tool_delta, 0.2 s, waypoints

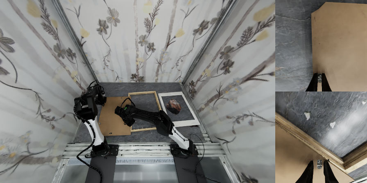R -71 764 254, -1 100 -1, 73 0 -68, 19. L -355 766 447, -1 100 -1, 100 1 9, 8. Camera 802, 1 77 63, 100 -1 0

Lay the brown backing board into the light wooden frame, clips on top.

R500502514499501501481 L500500500500500500492
